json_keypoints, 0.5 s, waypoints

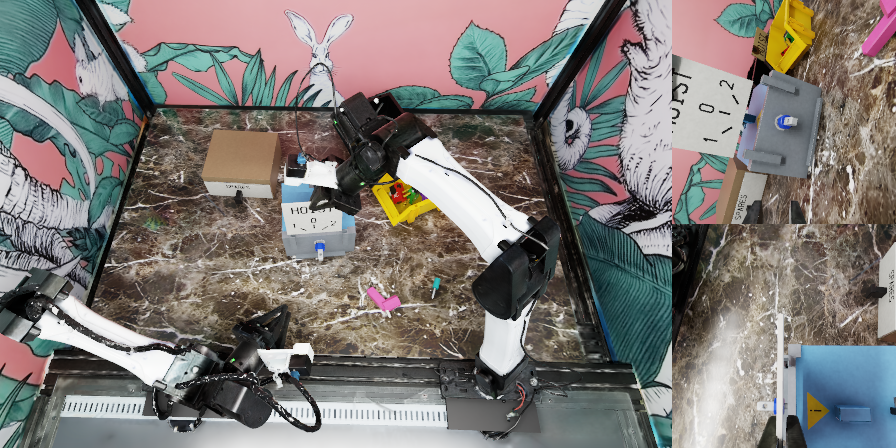R 283 54 236, -10 64 -76, 99 11 -5, 3. L 98 114 133, 84 -50 -23, -38 -23 -89, 15. Camera -97 6 875, 47 1 -88, 2 -100 0
{"right": {"points": [295.1, -23.0, 326.5, 271.2, 53.0, 236.1, 293.9, 55.4, 235.0]}, "left": {"points": [-2.4, 173.3, 160.5, 91.3, 109.8, 117.1, 104.7, 117.7, 148.2]}}

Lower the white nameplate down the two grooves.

{"right": {"points": [287.8, -27.9, 327.3, 270.4, 47.7, 235.2, 290.3, 49.6, 235.1]}, "left": {"points": [-1.8, 174.7, 159.8, 92.9, 112.0, 117.3, 105.8, 120.1, 148.2]}}
